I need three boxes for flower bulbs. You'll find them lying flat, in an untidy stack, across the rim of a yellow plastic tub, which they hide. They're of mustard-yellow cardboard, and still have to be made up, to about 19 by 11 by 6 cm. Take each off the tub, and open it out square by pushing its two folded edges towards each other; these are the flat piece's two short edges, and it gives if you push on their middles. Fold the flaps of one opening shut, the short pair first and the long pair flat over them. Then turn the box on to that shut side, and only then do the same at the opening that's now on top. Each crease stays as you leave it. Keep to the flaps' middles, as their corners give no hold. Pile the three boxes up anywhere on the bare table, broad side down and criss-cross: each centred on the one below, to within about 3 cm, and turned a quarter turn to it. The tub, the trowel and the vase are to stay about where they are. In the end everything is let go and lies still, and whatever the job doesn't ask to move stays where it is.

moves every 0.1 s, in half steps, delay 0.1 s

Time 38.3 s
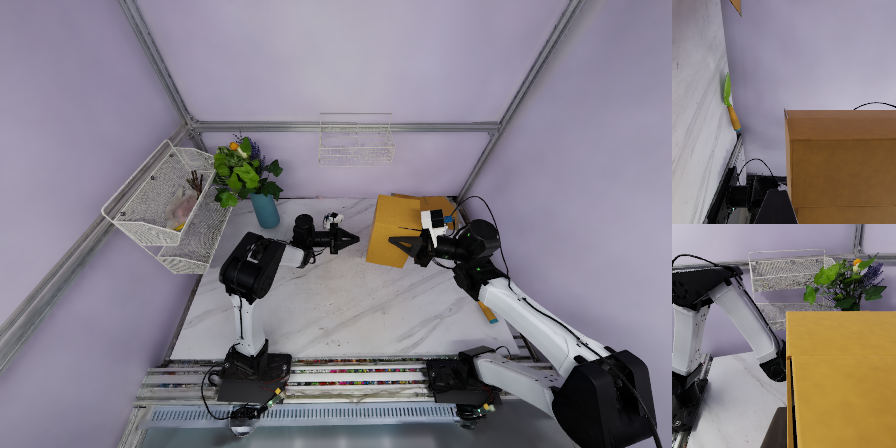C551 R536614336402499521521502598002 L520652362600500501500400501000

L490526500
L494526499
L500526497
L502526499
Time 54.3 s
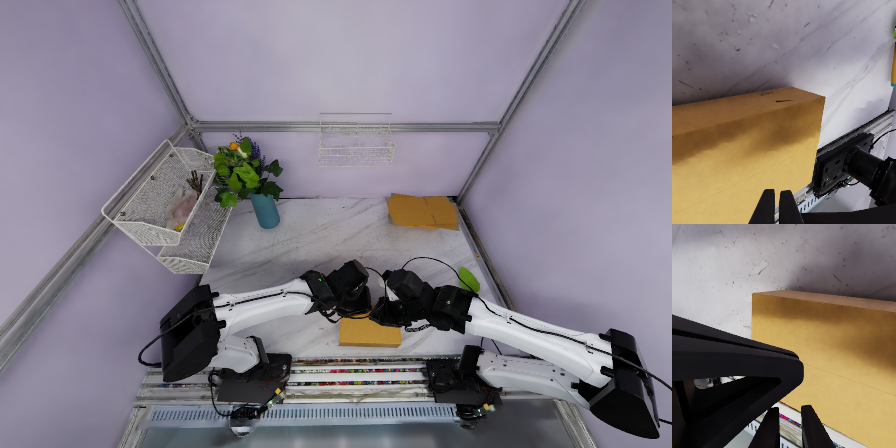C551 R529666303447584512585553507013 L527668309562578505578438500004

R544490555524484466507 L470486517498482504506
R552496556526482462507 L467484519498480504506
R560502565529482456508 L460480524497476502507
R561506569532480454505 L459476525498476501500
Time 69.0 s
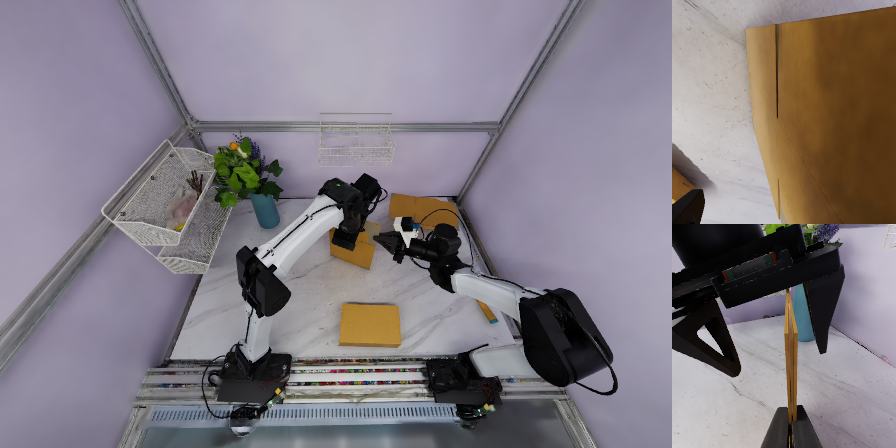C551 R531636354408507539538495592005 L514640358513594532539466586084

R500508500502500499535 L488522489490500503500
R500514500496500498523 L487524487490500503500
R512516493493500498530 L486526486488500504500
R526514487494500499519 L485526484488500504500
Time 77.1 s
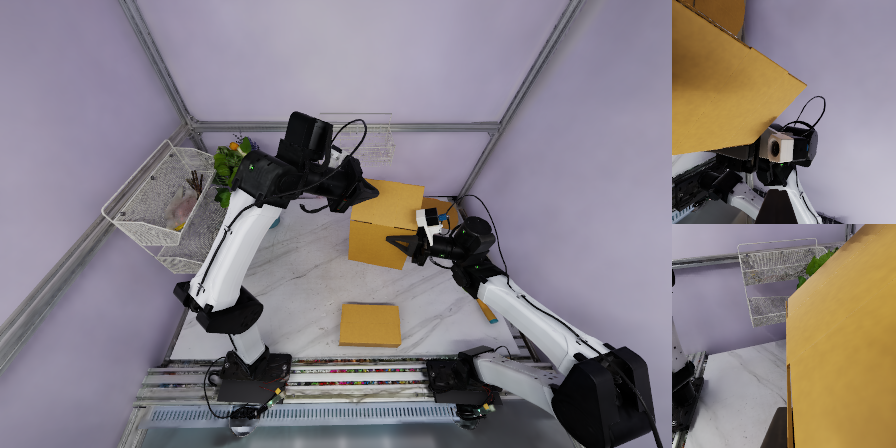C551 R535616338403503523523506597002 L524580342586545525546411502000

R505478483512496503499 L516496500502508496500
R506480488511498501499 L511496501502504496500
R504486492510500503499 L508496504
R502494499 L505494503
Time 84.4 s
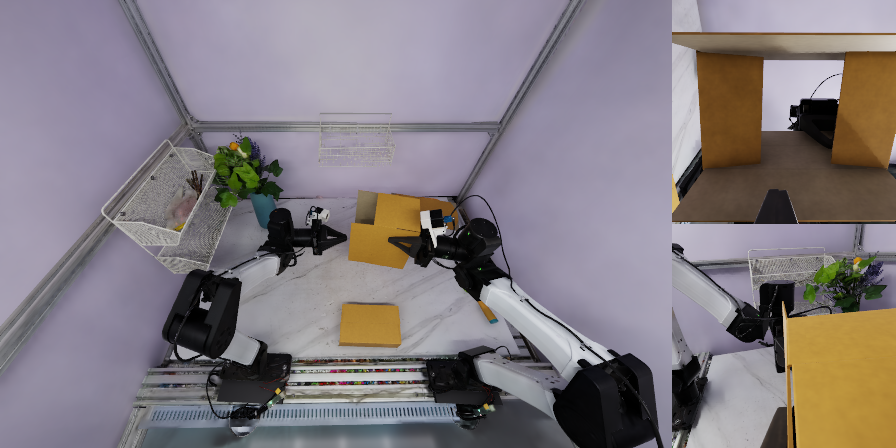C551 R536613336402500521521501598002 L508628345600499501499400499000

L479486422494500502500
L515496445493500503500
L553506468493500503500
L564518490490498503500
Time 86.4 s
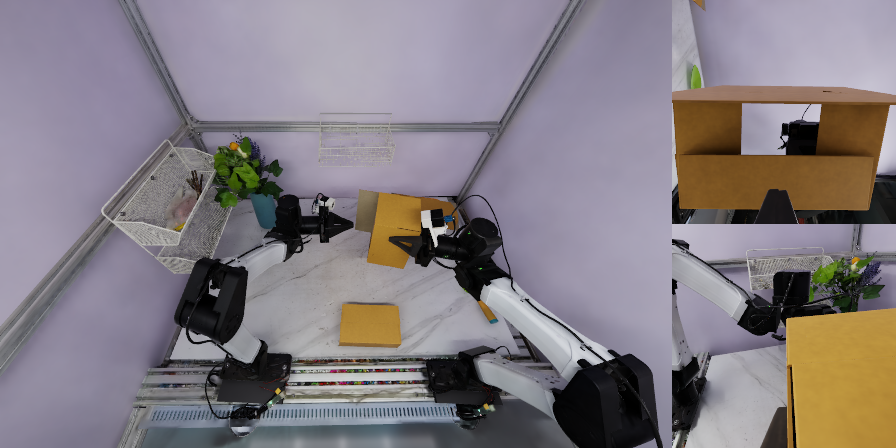C551 R536613336402500522522501598002 L513625357600500503500400502000

L510504577
L511506584
L507506586
L506504585
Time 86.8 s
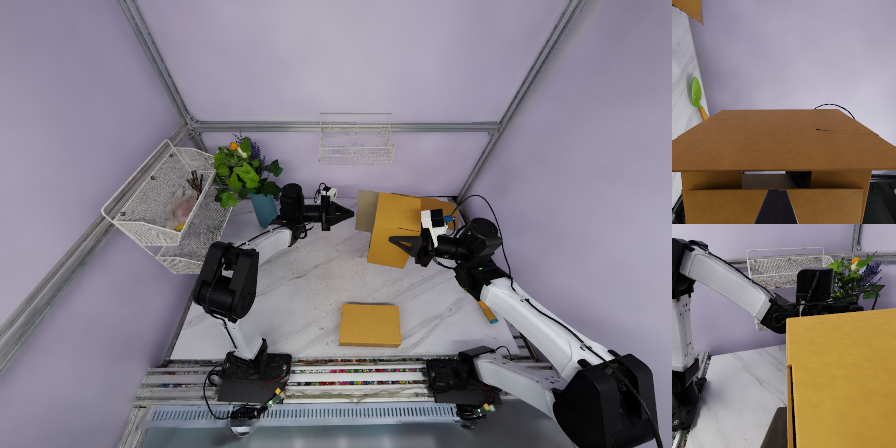C551 R536613336402500522522501598002 L515624369600500500500400499000

L527508550494500502500
L552512514491500502500
L556514496491500502500
L542514472493498503500
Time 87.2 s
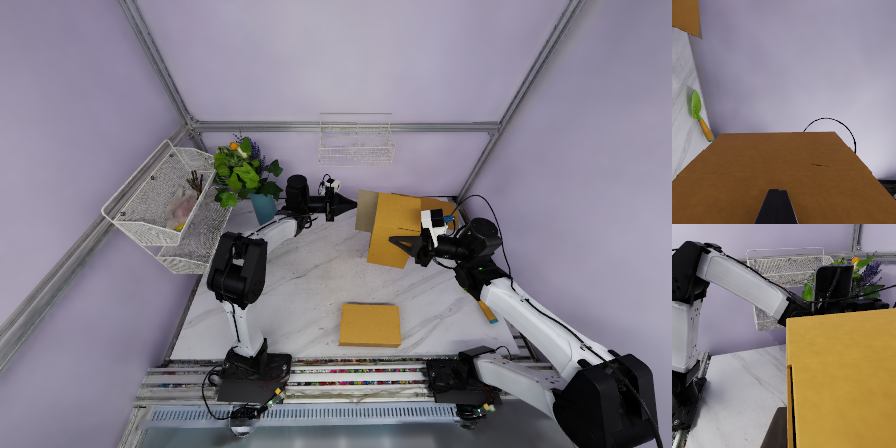C551 R536613336402500522522501598002 L519623375600499499499400499000

L515514458494496502500
L501516440494494502500
L505500427
L508486427504496499500
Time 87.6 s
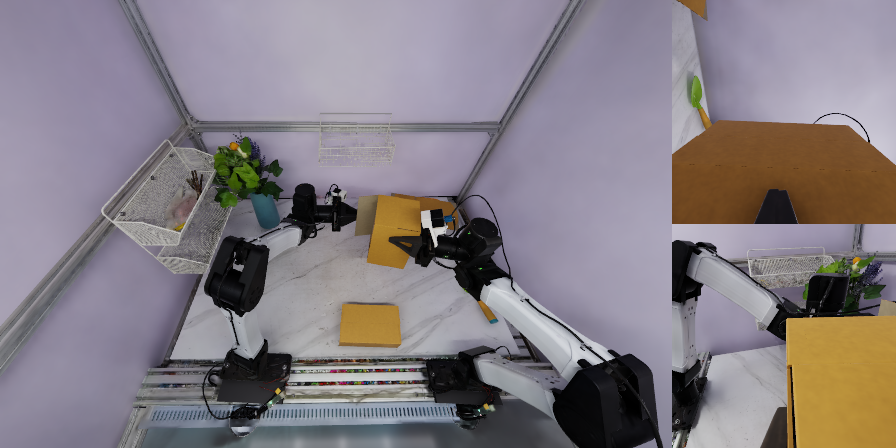C551 R536613336402500521521501598002 L523628367600502499502400505000

L504484435506496498500
L510488448506494498500
L520492461504494499500
L524496476
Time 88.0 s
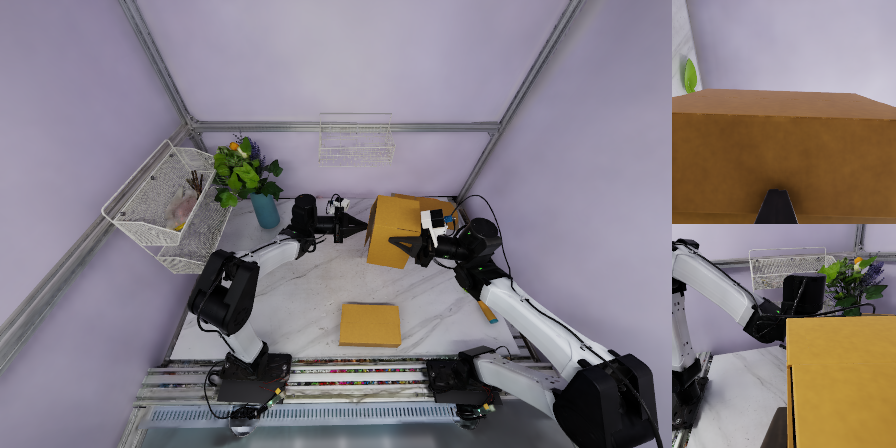C551 R536613335402500520520501598002 L526626354600501499501400503000

L521496488
L491498505
L475498507
L463498509
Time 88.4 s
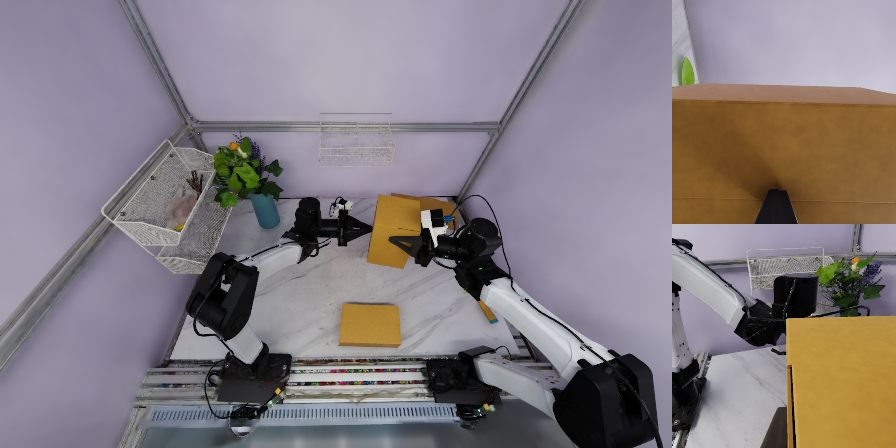C551 R536613336402500521521501598002 L528626353600501500501400503000

L459498507
L461498508
L467498503
L473498501
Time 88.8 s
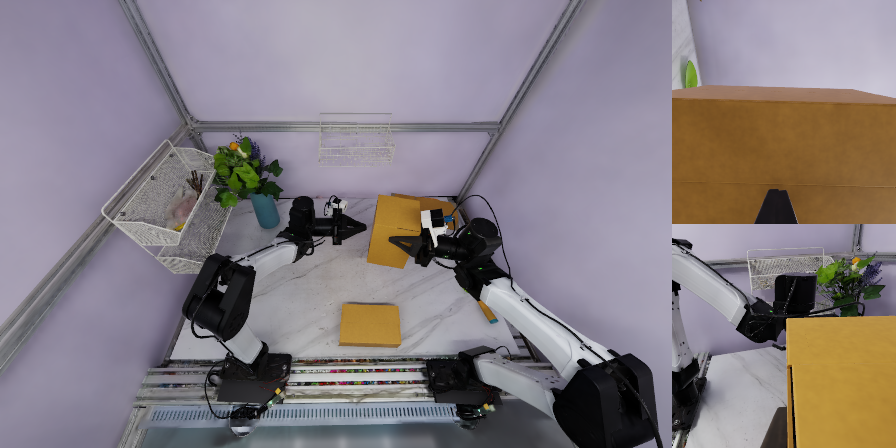C551 R536613336402500521521501598002 L523626355600501501501400503000

L473498501
L473498501
L473500501
L479500499
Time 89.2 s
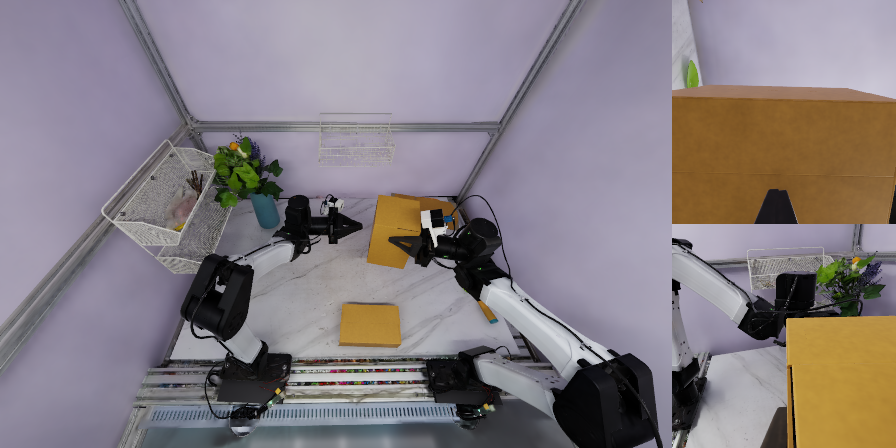C551 R536613336402500521521501598002 L520626356600501501501400503000

L484500500
L488500497
L490500497
L489500499
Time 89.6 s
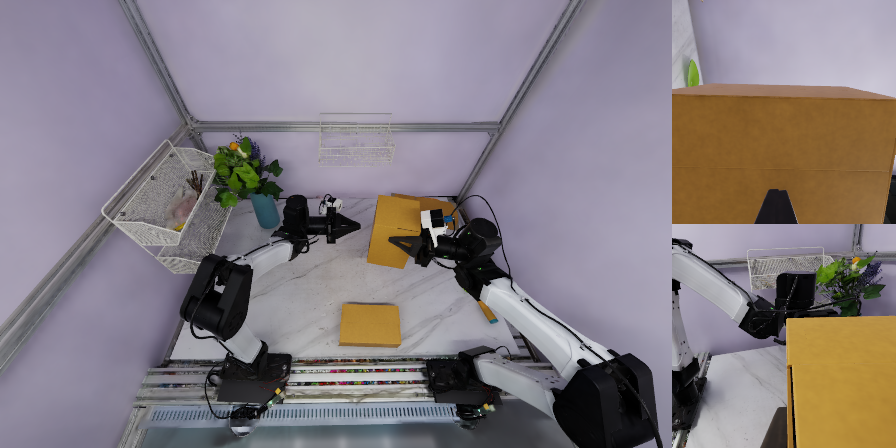C551 R536613336402500521521501598002 L519626356600501500501400503000

L490500500
L492500499
L494502499
L499502498
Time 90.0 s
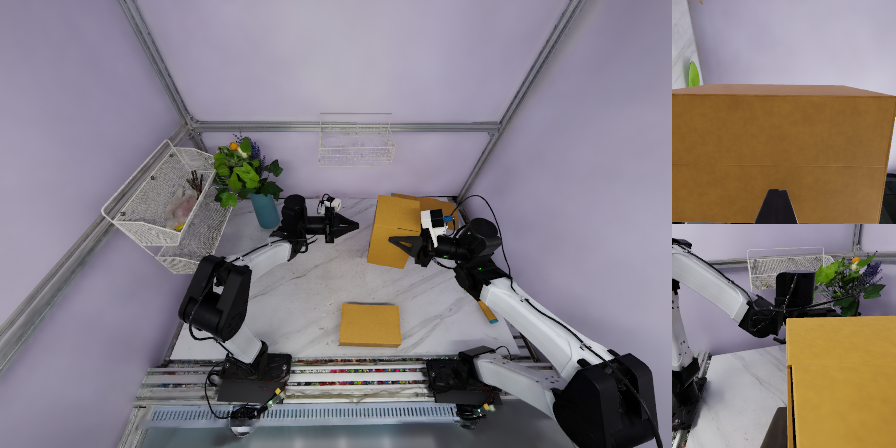C551 R536613336402500521521501598002 L518625356600501500501400501000

hold
hold
hold
hold
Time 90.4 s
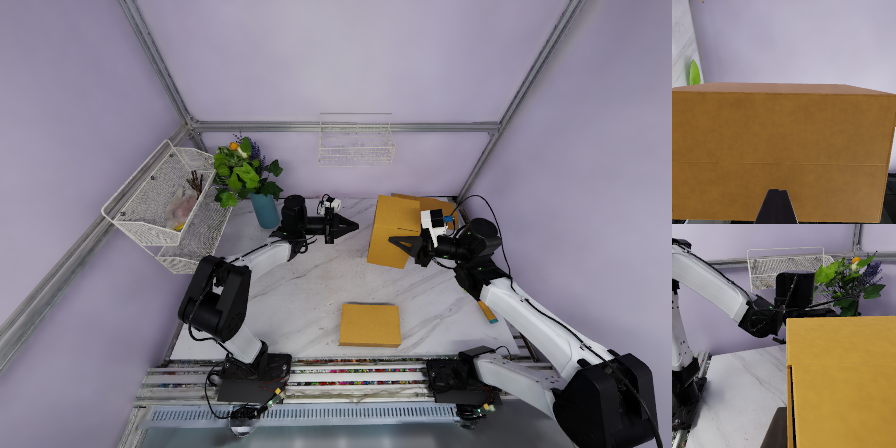C551 R536613336402500521521501598002 L518626356600501500501400502000

L470500501
L441500503
L416500503
L442500498
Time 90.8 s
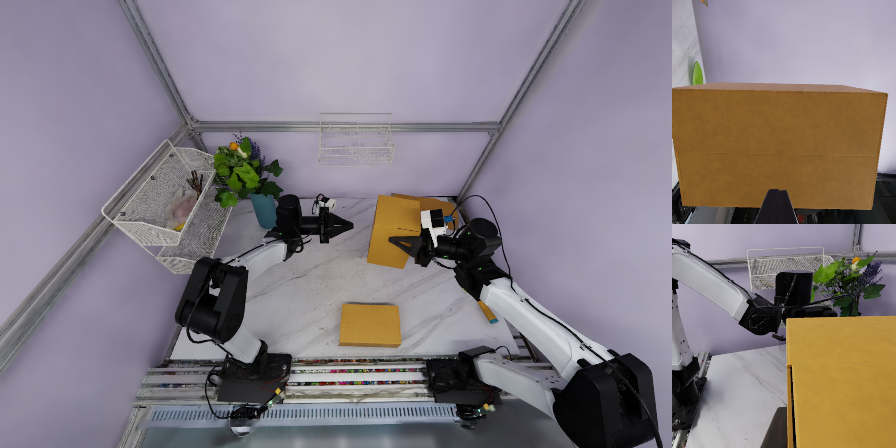C551 R536613336402500521521501598002 L512626357600501502501400502000

R492514493488508492499 L468508479501506507500
R487528487478516482499 L485518466502506516500
R482538481470524475499 L486524460502502522500
R485536481469530471499 L485522458503500526500
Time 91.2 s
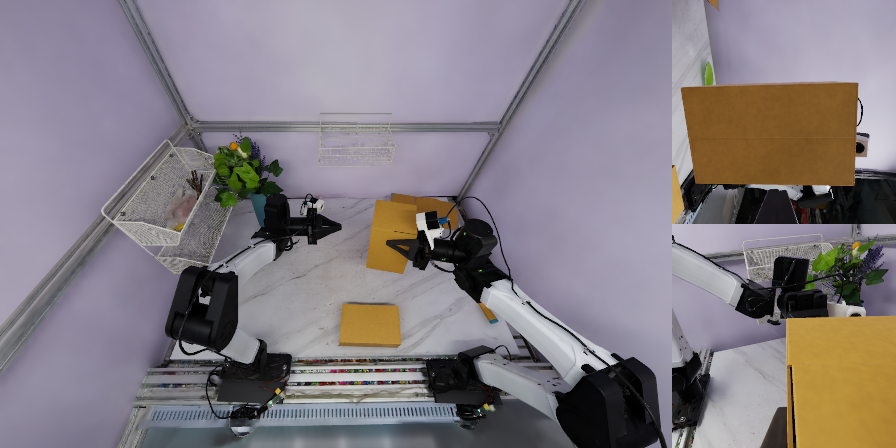C551 R534618333403508524525509596002 L504627354600506502506400501000

R488538489468536469499 L481526464502498529500
R492544493465538466499 L479532468501494530500
R495546494463538466499 L478538469501494533500
R498544494465540466499 L477538468501494533500
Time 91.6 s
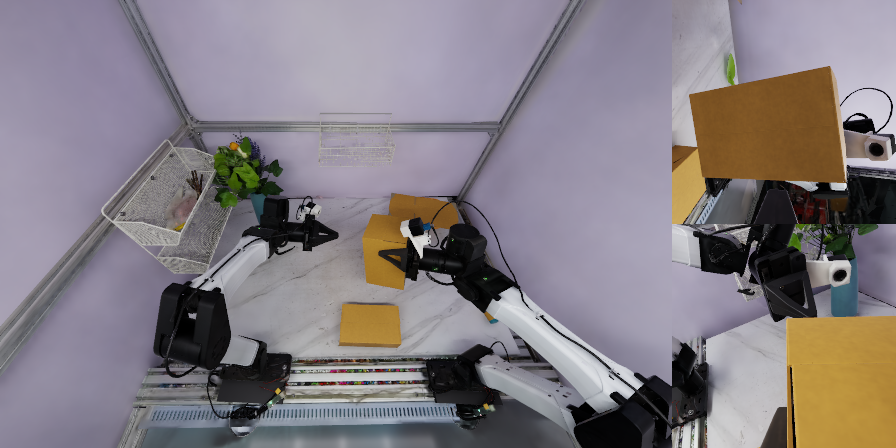C551 R530623330409525532537519591002 L502629348599517503517401499000

R498540491464540468499 L475532469503494533500
R498538491465540469499 L474528467505494532500
R501536494465542469499 L474526467505494532500
R501540494465542469499 L475526469505494532500
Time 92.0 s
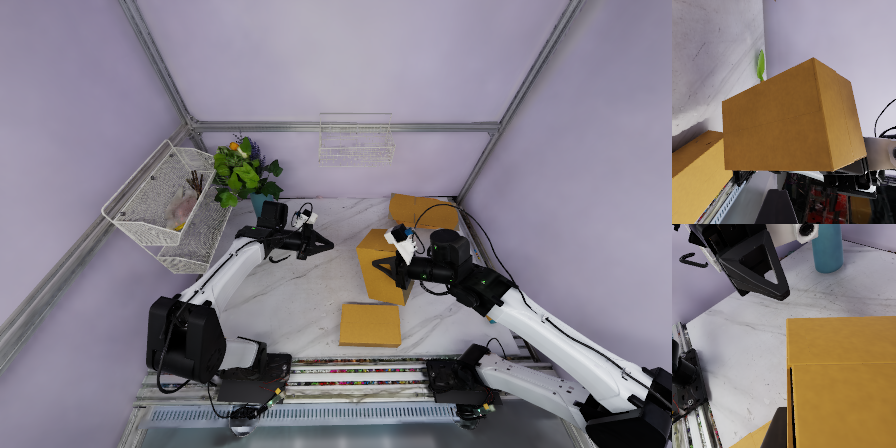C551 R527631327419545538553527580002 L499634342595531505531405498000

R501542494464542468499 L476528470503492533500
R502538493465542469499 L475530469501492533500
R501536492465542469499 L475532469501494533500
R504534489466542471499 L475538466499494534500
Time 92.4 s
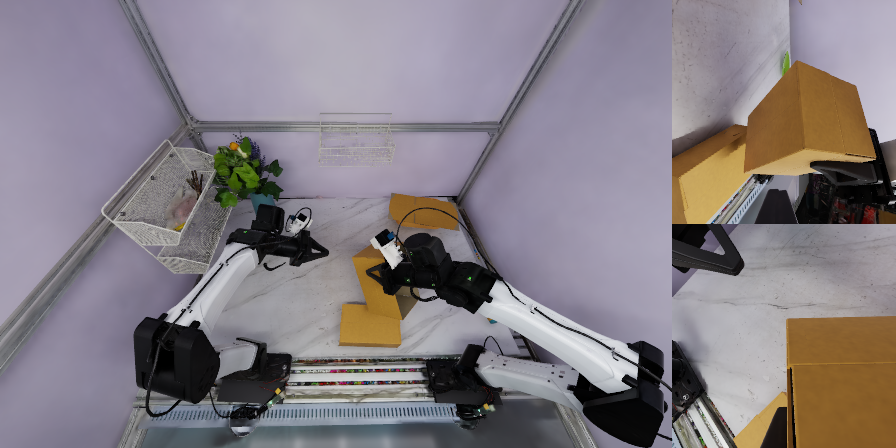C551 R523638324435565539569530566002 L495636338590543510544410495000

R503534488466542471499 L474542464496494534500
R504534486466542471499 L476544460496494534500
R503534485466540471499 L476544460496494534500
R503536482466540471499 L474544462497494535500
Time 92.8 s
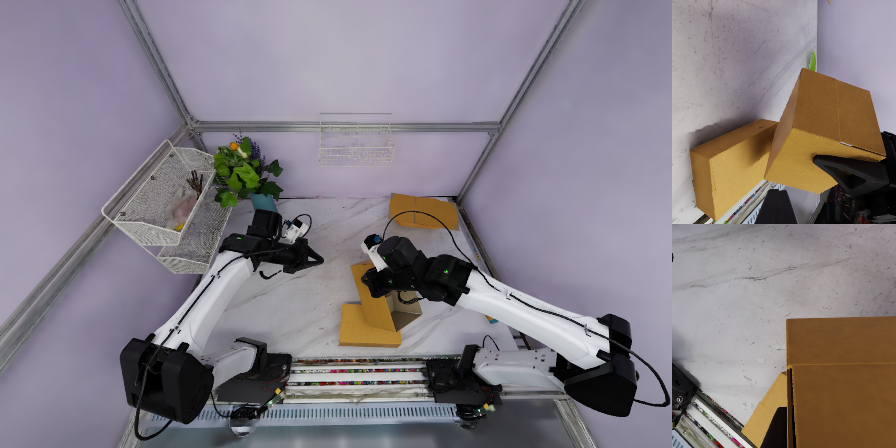C551 R521645321452581534583529548002 L491639332582555514556417495000

R504536479465538469499 L474542464497494535500
R503536478465538469499 L474542464497494535500
R503534475465538469499 L471542464496494534500
R504534473465538466499 L470542463496492534500
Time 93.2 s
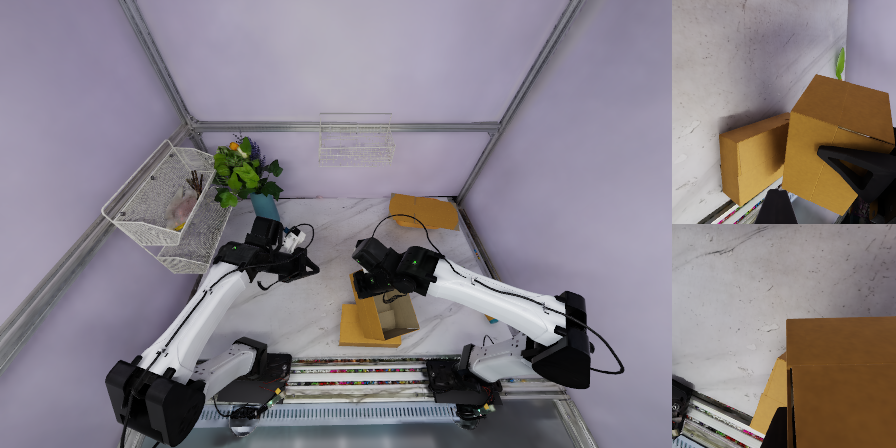C551 R518652319469592525593523529002 L488642327574566517567426494000

R505534471465536466499 L470542465497492535500
R506536469464536465499 L471540464497492535500
R508536465463534466499 L468540467496490534500
R507534461461534464499 L467542468495488535500
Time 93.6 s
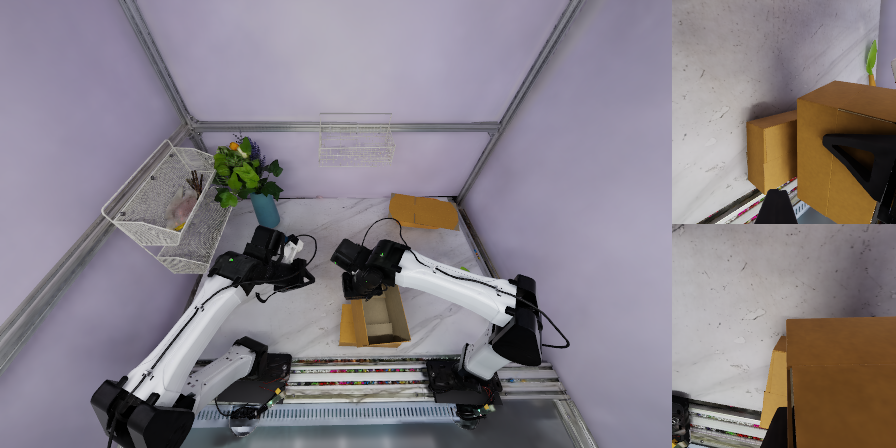C551 R514660317488599511599512508002 L485646320562576520578438493000

R512536464472524474499 L473534478494488528500
R519540469481516482499 L481526489492490519500
R523536474488508489499 L486520498493490513500
R518536481493504491499 L492516499492494509500
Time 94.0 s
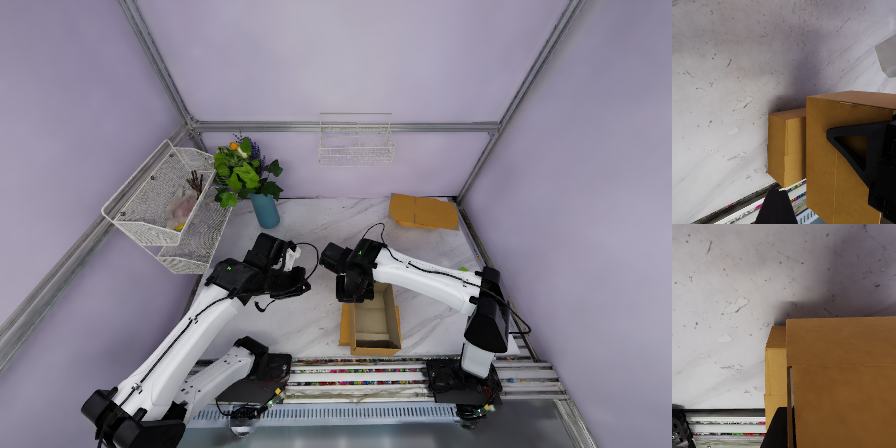C551 R513666314496600501600504499002 L482649318555580522583444494000

R511520488496502495529 L493516498493494508500
R507508492496502495529 L495514497492496506500
R508502491498502494520 L496512498494496505500
R510498490498502494500 L497508500
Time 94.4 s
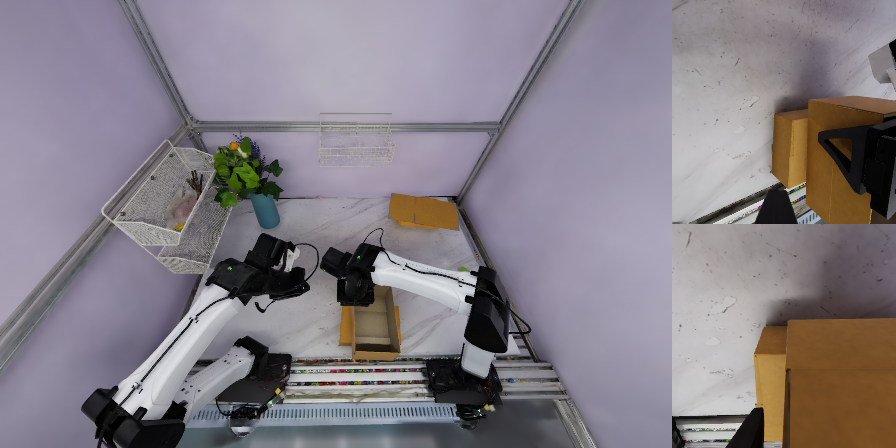C551 R514669313497600500600503498030 L481650317553582522584446497000

R511500491498502494500 L500504500
R511500491498500494500
R509470493502500503500
R509440493508500514500
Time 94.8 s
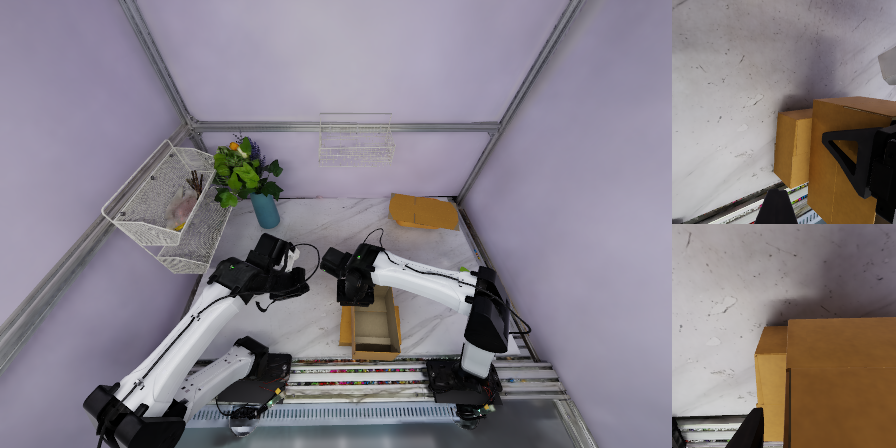C551 R514669313497600500600503497030 L481651317552583521585447499000

R506412495514500524500
R505390496519500533500
R502388499522500537500
R502410499519500533500
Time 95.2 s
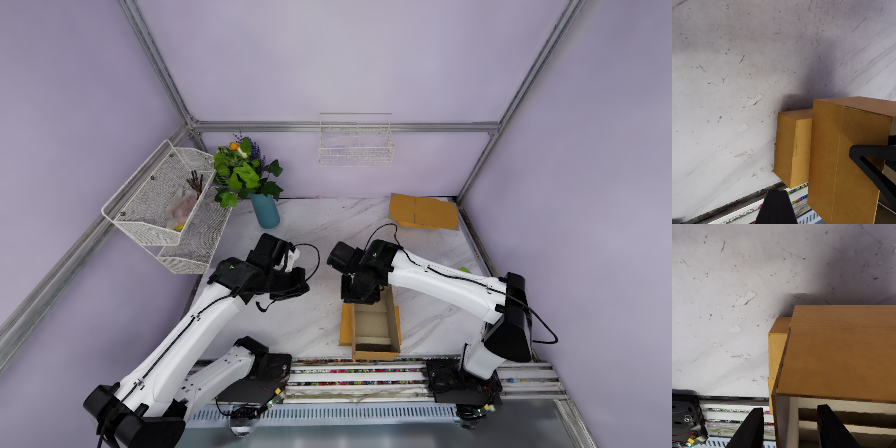C551 R515657313486599506599515497030 L481651317552583521585447499000

R507446509510496522500 L521500478506510508500
R512474518503494513500 L542498456511520514500
R512490524499492508500 L548496451515522516500
R517494527498488507492 L543492458518514516500
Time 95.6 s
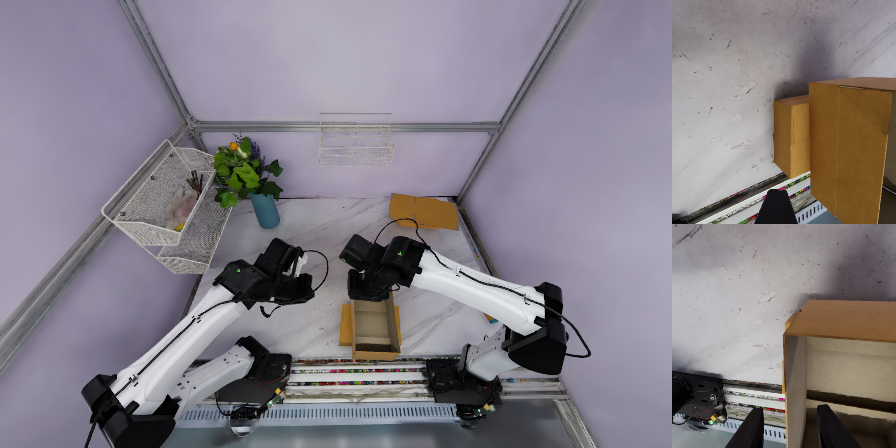C551 R516649313476596510597525499030 L488651309550585515587452485000

R517494527498484507492 L544490465521510519500
R516494523498484507495 L543486471521508517500
R519494523496484508495 L550480473522510515500
R519494523495482507495 L553476473524508514500
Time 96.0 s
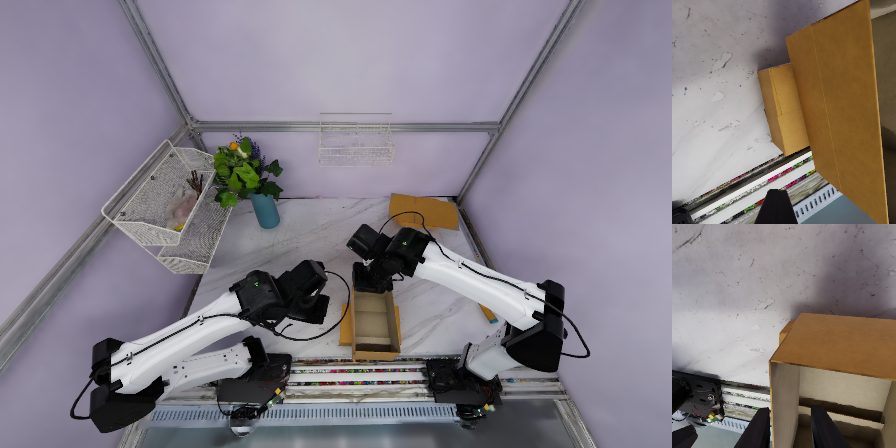C551 R519649317474596507596526502022 L494653300542590514588463471000

R519494521495484507500 L550474476524508511500
R519494521497482505495 L550476470523510512500
R516494520495482507495 L549478468522510515500
R515494522497482505500 L546480471522510515500
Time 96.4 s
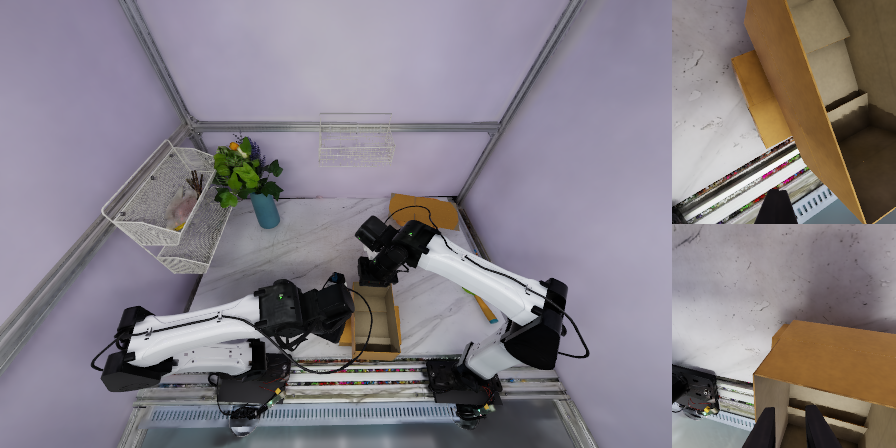C551 R522649321471596503596528506015 L503652292536592517586474457000

R514494524495484507500 L549480466522512515500
R514492524495482507500 L549480466522514515500
R514490524495484507500 L548480467521514514500
R514490524495482507494 L549482466522516515500
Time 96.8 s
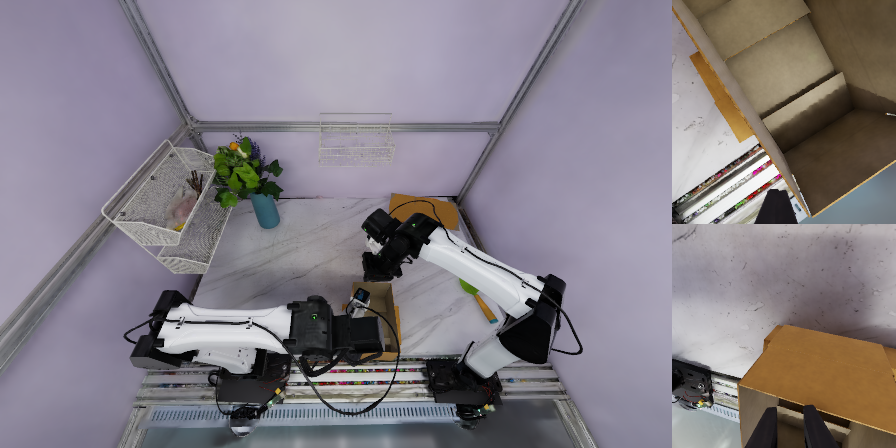C551 R525649324470595499595530510014 L513651283530593521582486445000

R513490523496482508494 L545482467521516517500
R515492522495484507500 L543482468521516517500
R510492515498486507500 L526484484516510510500
R507492512498488507494 L517486489516508510500
